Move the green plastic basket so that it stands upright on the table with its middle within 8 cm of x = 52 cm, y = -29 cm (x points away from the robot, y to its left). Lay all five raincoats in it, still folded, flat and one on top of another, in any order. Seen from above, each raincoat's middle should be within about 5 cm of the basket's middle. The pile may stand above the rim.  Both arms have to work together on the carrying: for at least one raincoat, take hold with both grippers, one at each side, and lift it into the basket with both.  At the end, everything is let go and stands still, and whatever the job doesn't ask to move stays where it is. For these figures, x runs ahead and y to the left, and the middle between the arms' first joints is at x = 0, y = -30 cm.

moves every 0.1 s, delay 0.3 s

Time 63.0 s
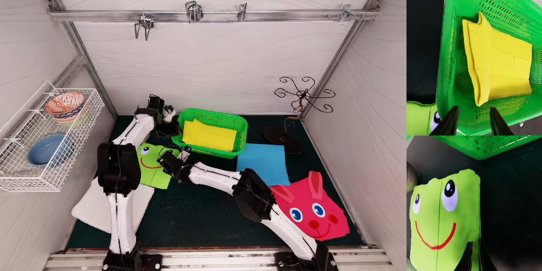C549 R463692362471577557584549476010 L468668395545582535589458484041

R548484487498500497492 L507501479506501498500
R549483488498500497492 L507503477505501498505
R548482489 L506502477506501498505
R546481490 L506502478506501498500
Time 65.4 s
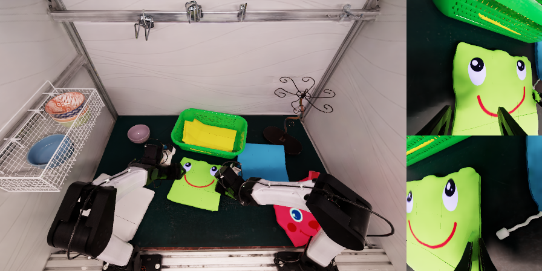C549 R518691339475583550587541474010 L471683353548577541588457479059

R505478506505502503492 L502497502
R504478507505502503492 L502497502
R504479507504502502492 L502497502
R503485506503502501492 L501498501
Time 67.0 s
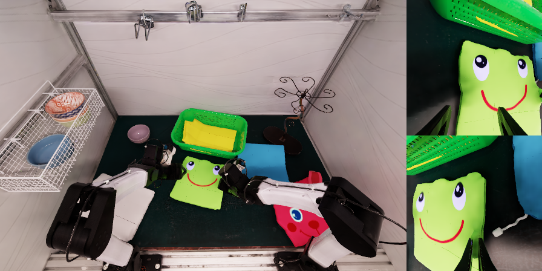C549 R521686340476581553587543474010 L471683353549576543587457478060

R498499501
R498499500
R498499500
R498499500
R498499500
hold
L501510497
L502518495
L502521495
L502521498
L502520501
L502517501
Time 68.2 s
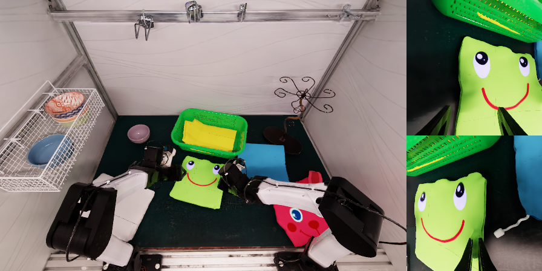C549 R520686341475581554586544474010 L471685351549576543587457478060

L501515501
L501512501
L502512500
L503512498
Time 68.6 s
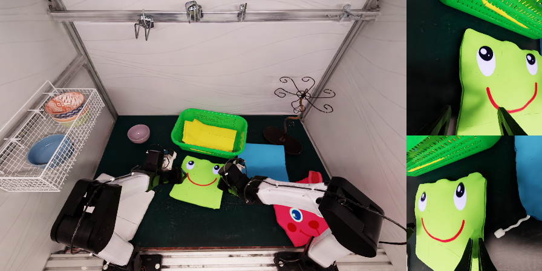C549 R520686341475581554586544474010 L472689352549576543587457478060

L504513497498500500460
L504514497498500500460
L503516497498500501460
L506517495497501499479
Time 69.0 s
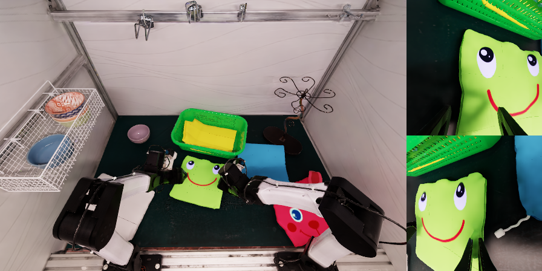C549 R520686341475581554586544474010 L472690352549575544587457477051

L508514493497503497490
R499501499 L508513493496502497491
R499501499 L508513493495502498491
R499501499 L507513492495502498491
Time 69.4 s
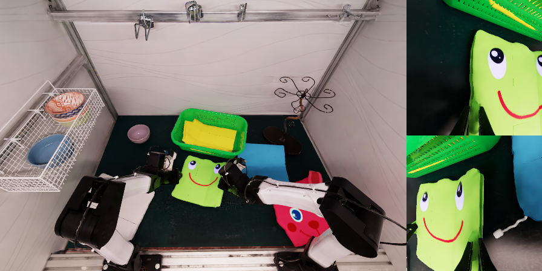C549 R521685341476580554586543474010 L471691353546575547589459478010

R498501499 L507513492495502498491
R498501499 L507513492495502498491
R499501499 L507513492495502498491
R499501499 L507513492495502498491
L507513492495502498491
L507513492495502498491
R499498497 L506504489494501498491
R499495494 L505495487494501498491
R499489490 L504481483494501498491
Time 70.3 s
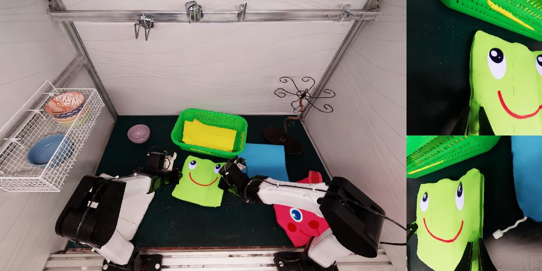C549 R521685341476580554586544474010 L471691353546575547589460477009

R500484485 L503468480495501498491
R502487486 L503472484495501498491
R505480484499501498492 L502468484495501498492
R507474482498501496492 L501465484495501498492
R508460481499501495492 L500453482496500499492
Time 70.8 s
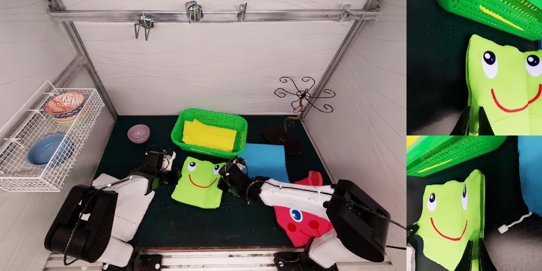C549 R519681339472579555585547476010 L471685350547575547588459477009

R509450482499502495492 L500443484
R512446486499502493492 L501437489
R516448487498502491492 L500438491
R521452500498502489492 L501440505497499500492
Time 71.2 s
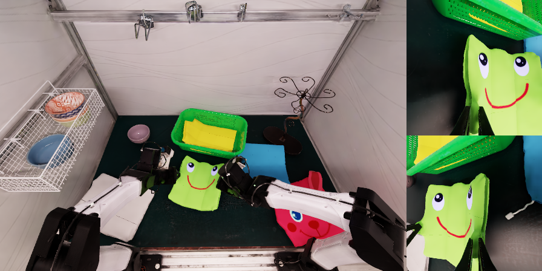C549 R516670335468577555583551477010 L471673345548575545588457478009

R524454511498501488492 L502442516
R526470524498501488492 L504458529498499500492
R526488531497499488492 L506476537
R523507533495498486492 L506492538497499500492
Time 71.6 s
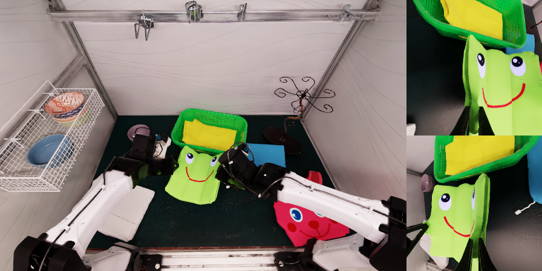C549 R514648336466575557581554478010 L472652345549574546587457477009

R518515521495498487492 L503499525496499501492
R514512524497498490492 L503499528
R514509529499498492492 L503499533499499500492
R515508540499499493492 L505500544
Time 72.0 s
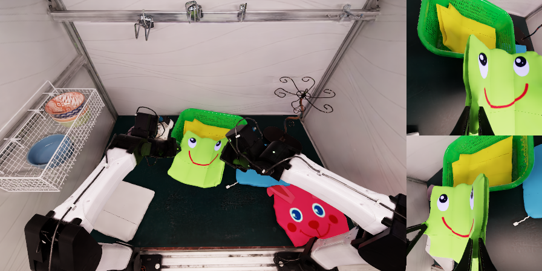C549 R518639347469575558582552477010 L474643357549574547587457477009

R513509531499499493492 L502502535
R512510532500499494492 L502502536501499499492
R512508535501499494492 L502500539
R513507544501499495492 L505499548503500499492
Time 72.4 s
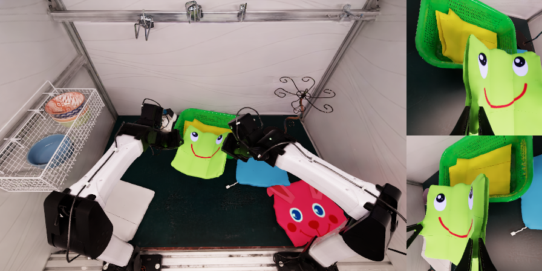C549 R521640356470577556584549477010 L476643366548575545587457478009

R510507534501499495492 L503501538
R510509532501499495492 L502503536
R510508535501499495492 L503501538
R511507545501499496492 L504500548503500499492
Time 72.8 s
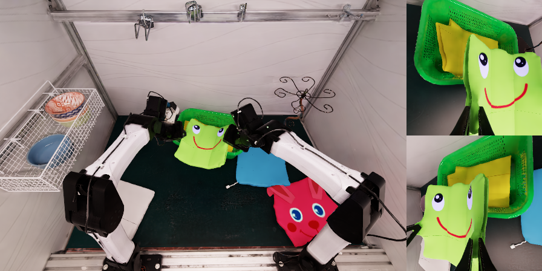C549 R523641367471577557585548478010 L478644377548574546587457478009

R510508534500499496492 L501503537
R510512531499499495492 L500506535
R511512531499499495492 L501506535
R512510536500500495492 L503504541
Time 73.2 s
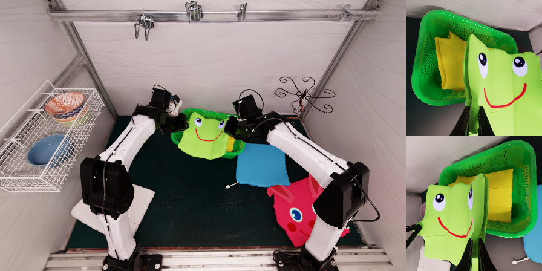C549 R525642381470576558585549479010 L481645390549573548587456478009

R514514530498500495492 L501507534
R512517521496499494492 L499510526
R510517516496499494492 L498511520
R510517514496499494492 L498511518
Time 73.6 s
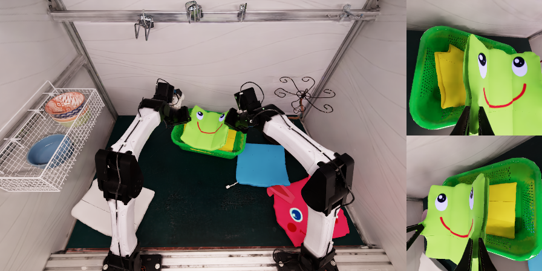C549 R526642391470574560584550481009 L483645400549572549587456477009

R510517511496500495492 L498511515
R510517509496500495492 L497511513
R510517507496500495492 L497510512
R510516507496500495492 L497510511
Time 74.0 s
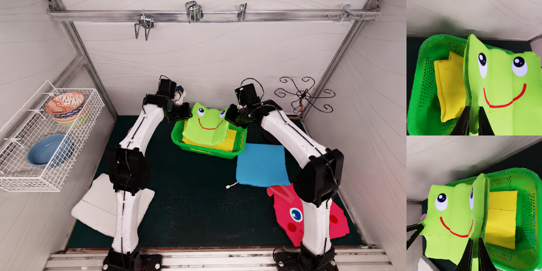C549 R527643397470574560585550481009 L484646407549572549587456477009

R510516508496500495492 L497510511
R509517508495500495492 L496511512
R509517505495500495492 L496511509
R509517501495501495492 L495511506
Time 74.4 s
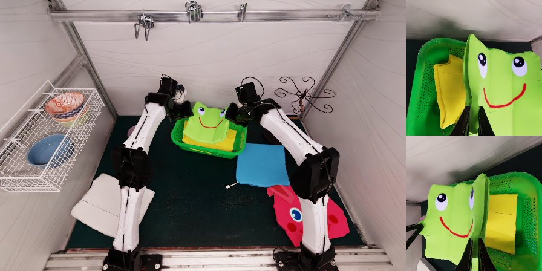C549 R528643400470574560585549482009 L484647410549572549587456477009

R509517497495500495492 L495511502
R508515498496501495492 L495508503
R508514499496501495492 L495508503
R508515499496501495492 L495508504
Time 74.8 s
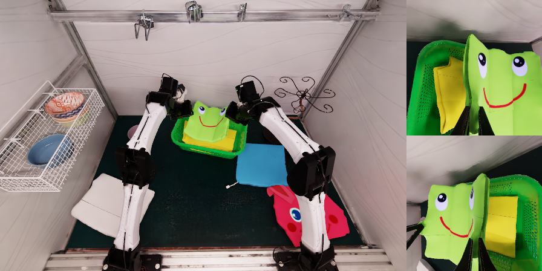C549 R528644402470574559585549482009 L485647411549572549587456478009

R508514499497501495492 L496508504
R507511499498501496492 L498506503
R505506499498501497492 L499502502
R503505499 L500498501
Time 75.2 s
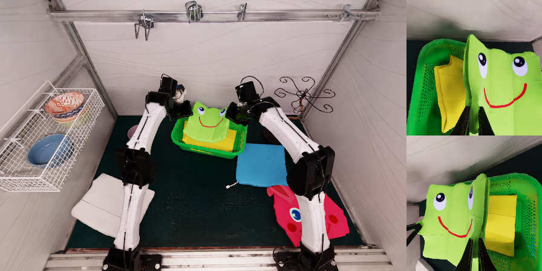C549 R529645402471576558586548481009 L484649411549573548587456478009

R503504499 L500497501
L500497501
R500497500 L500497501
R499497500 L500497501
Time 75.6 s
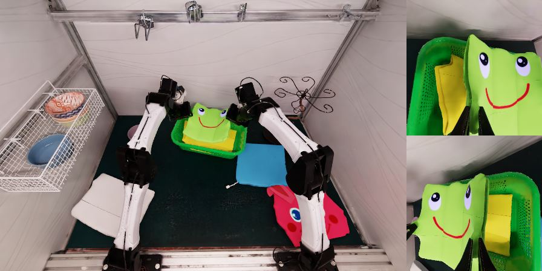C549 R530648402473578557587545479009 L483650412549573547587456478009

R499497500 L500497501
R499497500 L500497501
R499497500 L500497501
R499497500
R499497500
hold
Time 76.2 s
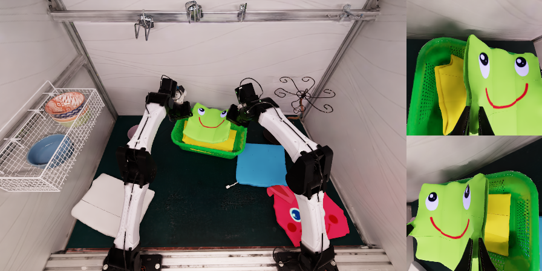C549 R530648402474578557587544479009 L483650412549573547587456477009

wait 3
R500514504 L501515504499499500492
R500528507498499501492 L501529507498499501492
R500543507497499501492 L501544507497499501492
R500552506496499502492 L501549504496500501492
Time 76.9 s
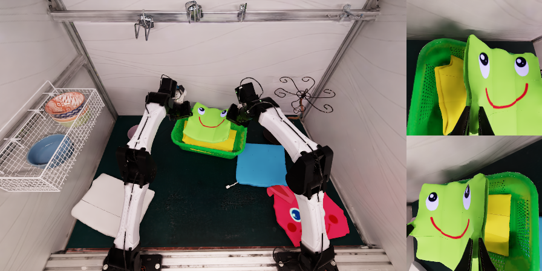C549 R530648402474578557587544479009 L483650412549573547587456477009

R499542505497499502492 L501536503
R497538505 L501525504
R497531507500500502492 L502521505502500500492
R497531505 L501526503
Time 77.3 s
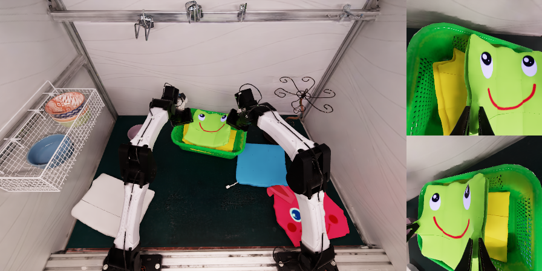C549 R531658402474580554587544477010 L483663412548576543588456480009

R497524503 L501516502
R499525502499500502492 L500514501501500500492
R501525501 L499512501
R501526501 L498513501500500500492
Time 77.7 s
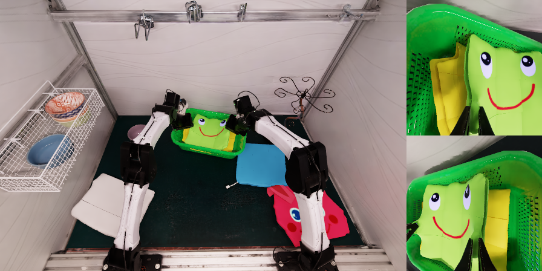C549 R531666403473580553587544477010 L484672413548577543588456480009

R500524501 L497512502
R499521502499500502492 L497513502
R499519502 L496516502
R499520501 L496518502
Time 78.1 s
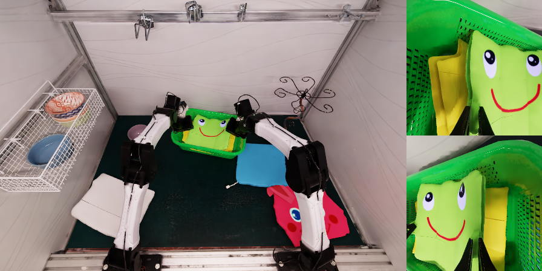C549 R532670403473581552587544476010 L483674413548577543588456480009

R500523501 L496518502
R499521501 L496515502499499500492
R499517502 L496513502
R498514502 L497511502
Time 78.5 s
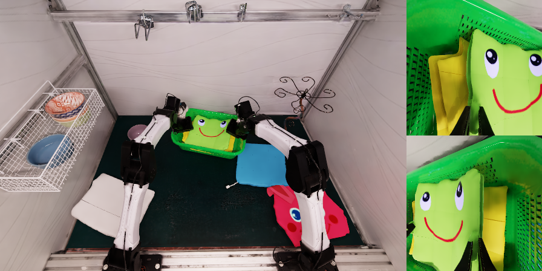C549 R533673403473581552587544476010 L483676413548577543588457480009

R497513502 L497511502
R497513502 L497511502
R497513502 L497511502
R497511502 L497510502
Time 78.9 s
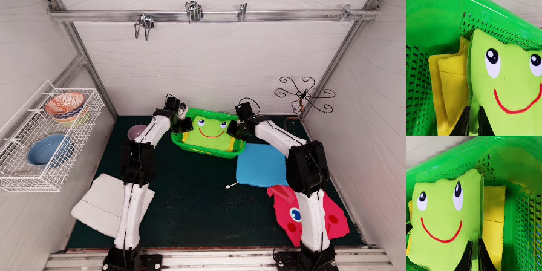C549 R533674402473581552587544477010 L483677413548577543588457480009

R497506502 L498508501
R496500502 L499506500
R498496501 L499503500
R499495501
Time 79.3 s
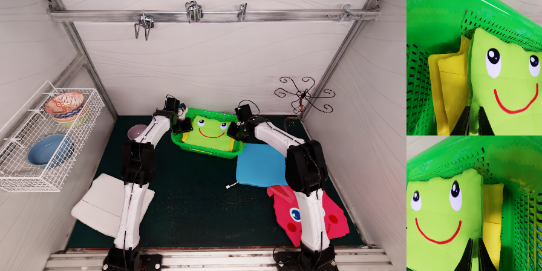C549 R534678403473582551587544476010 L482679414548577542588456480009

R499496501
R499496500
R500496500
R500496501
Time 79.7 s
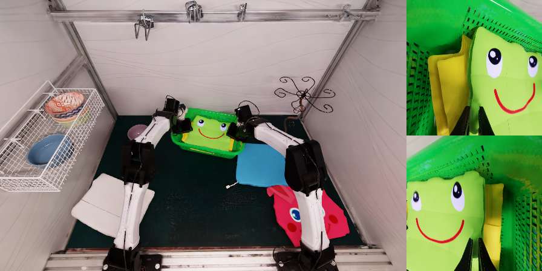C549 R534679403473581551586544476010 L482679414548577543588456481009

R500496501
R500496500
R500496500
R500496500
R500496500
R500496501
R500496500
R500496500
R500496500
R500497500
R500497500
R500497500500500500524 L501500499500500500524
R500497500500500500524 L501500499500500500524
R500497500500499499519 L501500498500501500518
R501499497499498498500 L502501497
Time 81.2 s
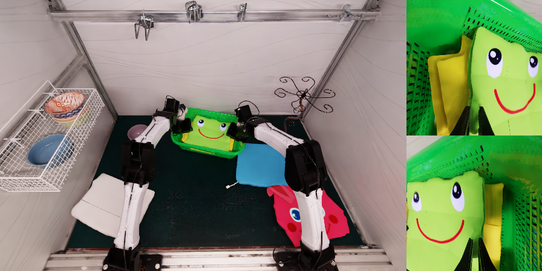C549 R534679403473581551586545475012 L482679414547577543588456481011

R501500497499497498500 L502501497
R501500497499497498500 L502500497
R501500497499498498500 L502499497
R500500497 L502499498
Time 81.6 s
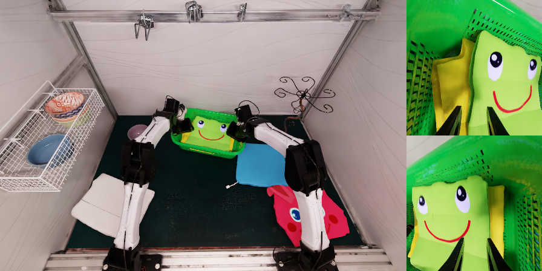C549 R533678404472580553585546474033 L481680415546577544589457483031

L502497499
L502496499
L502496500
L501497500
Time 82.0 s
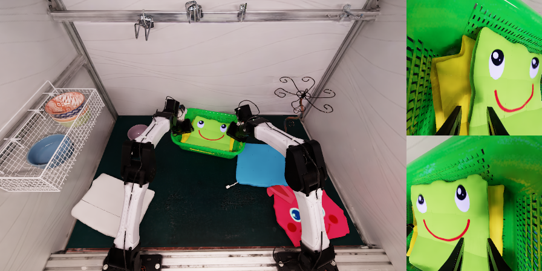C549 R533678403472581552586545475033 L481680414546578543589457482031

L501497500
L501497500
L500497500
L500497500
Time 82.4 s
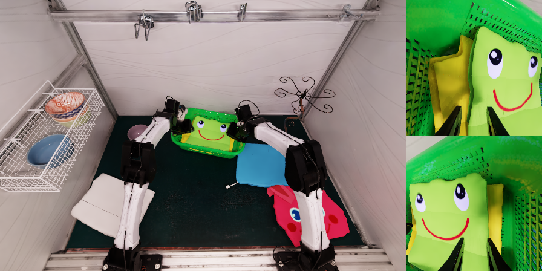C549 R534678403473581551586545475033 L482680414547577542588457481031

L500497500
L500497500
L500497500
L500497500
L500497500
L500497500
L500498500
L500497500
L500498500
L500498500
L500498500
L500497501
L500498500
L500498501
L500498501
L500498501
R499487500499499501500 L500484500
R498474498 L499470499
R487466487496498502505 L494454493498501500500
R477468473493497502505 L489447485496502501500
R469483461491497502505 L484463477494502501505
R464498455490497501500 L479486470492501502505
R466509455490499501500 L477504467491501502500
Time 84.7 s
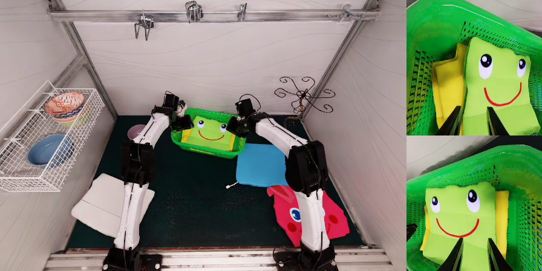C549 R532668404471579553585547477036 L482670414548577543588457480031

R481518467490500499500 L484510476494501501500
R484521470491502499500 L486508481497501500500
R482520470493502499500 L486505483
R478518465493502499500 L484503482
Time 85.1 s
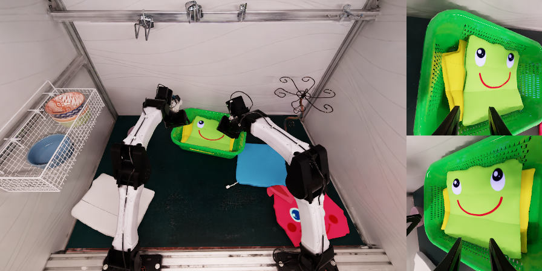C549 R518660393465580549584550479039 L476662407547579539588457482036

R482513474496501499500 L487498490503501500500
R479510475498501499507 L486497491504501500500
R480511476498502499507 L486500489504501500500
R477513472497503498500 L484505483
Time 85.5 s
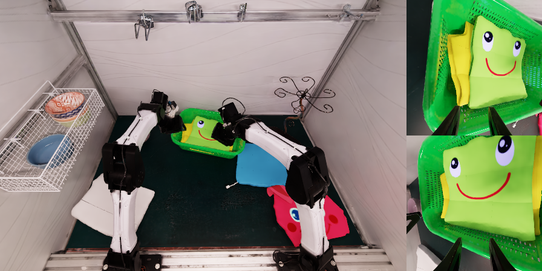C549 R511663384464582544583550476039 L472664399547581535588456484036

R485513480498503498500 L487504489
R482514477498503498500 L487502491503500499500
R482515475498503498500 L487504488503501499500
R477514471498503498500 L484506482
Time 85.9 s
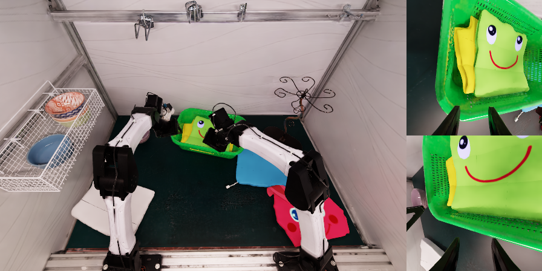C549 R502663376461582543583551477046 L467663394546581536589456484036

R484513479498503498500 L487504488
R482514477498502498506 L488503490503501500506
R483515477498503498506 L488504489504501500506
R479517474498503498500 L486508483
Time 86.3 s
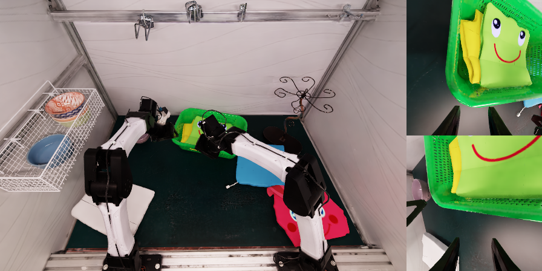C549 R493663368460582541582552476046 L463664389546580537588456485036

R486517480499503497500 L488506488
R483520477498503497500 L489504490503500499500
R482522478498504497500 L489505489503500499500
R478525474498504497500 L487508484
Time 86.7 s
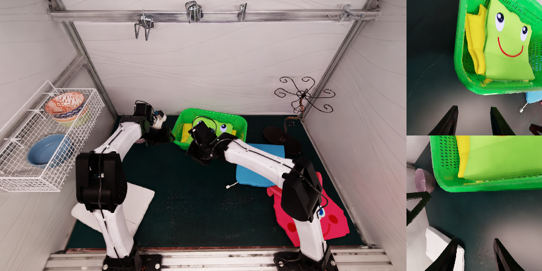C549 R485663361458581541581553476052 L459665384546580538589456484041

R484525481498503496500 L489506489
R481528481498503496506 L490506490
R479531482498504496506 L490507489503501499500
R474533479498504496500 L488510484
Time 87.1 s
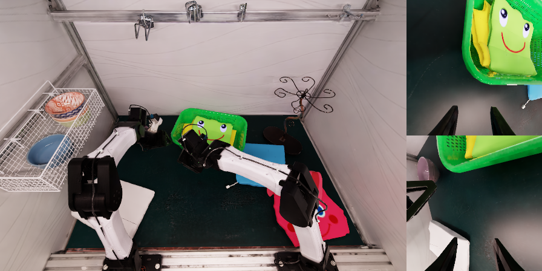C549 R476662350456580540580555477052 L455665379546579540589456485041

R482533485499503495500 L490508488
R479533481499503495500 L491506490
R479533481499503495500 L491507489503501499500
R473534479499504495500 L489510485
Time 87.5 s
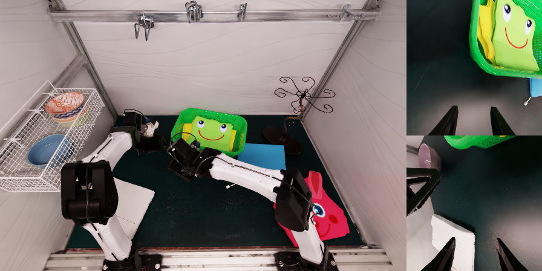C549 R469664344455580540579556476057 L452667376546579541588456485041

R482534484499503494500 L491508488
R482536481499503494506 L492507490503501500500
R484538480498504493506 L493508489
R478539477499504493500 L490510485502500499500
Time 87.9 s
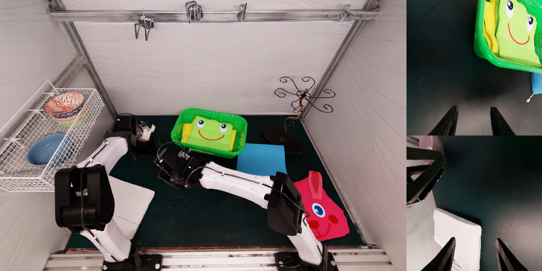C549 R459665337453579539578558476057 L449668372546578542588456485041

R486538484499504493500 L492508490
R486541480499503492500 L492508490502500499505
R485542480499503491500 L493509489503501499505
R480541479499503492500 L491510486
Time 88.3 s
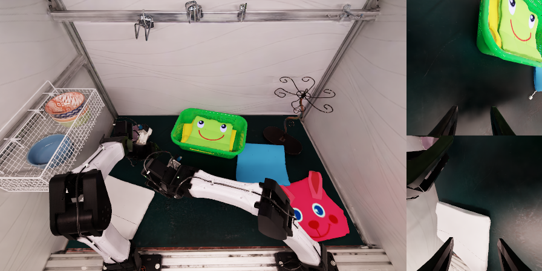C549 R450667330451578539576560475063 L446669368546577544589456485041

R488542483499503491500 L493509489
R493544483499503490506 L494507492
R497542487500504490506 L496508493502501499500
R496540491500504491500 L496508492
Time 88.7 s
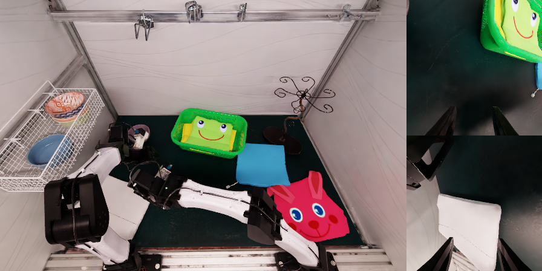C549 R441669323449577539574562475063 L443670365546577545588456485046

R498540492500503490500 L497508492
R500541492500503490500 L497507494
R503541494500502490500 L498507495
R505541495500502489500 L498507495
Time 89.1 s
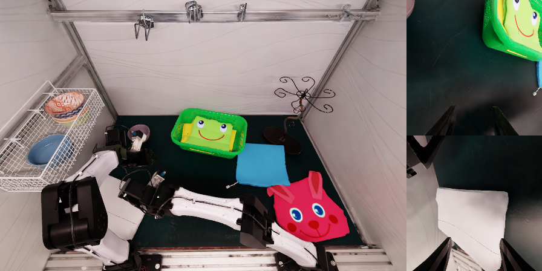C549 R435670318449577539574562474068 L441671362546576546588456485046

R504540496501502490500 L498507495
R502539496501502490500 L498507495501500499500
R504541495501502490500 L498508494
R505540496501502490500 L499507495
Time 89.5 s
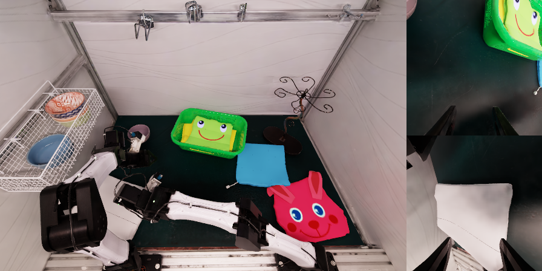C549 R433671316449577538573562473068 L440671362546576547588456484046

R509540498501502489500 L500506497
R509539501501502489500 L500505498
R509538502501502490500 L500506498
R509538502501502490500 L500506497
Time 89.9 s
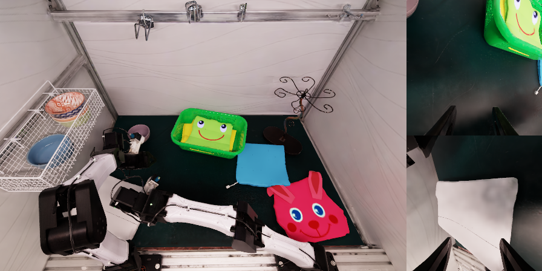C549 R432672314449577538573563474068 L440671361546575548589456485046

R510539502501502489500 L500505498
R510537501500502490500 L500504499
R508528500500501492500 L500502500
R504510499500500497500 L500502500
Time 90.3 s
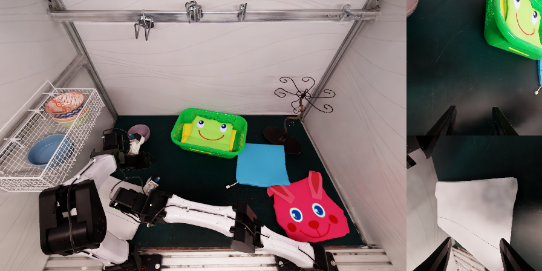C549 R432673314450577539574562473068 L440672360546575548588456484046

R500496500 L500502499
R499494500 L500502499
R497489500 L500502499
R497489500
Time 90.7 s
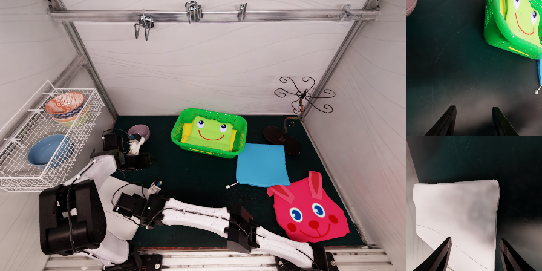C549 R435684314458582539579554472068 L440672360546574548588456484046

R497488500
R497488500
R498489500
R498488500
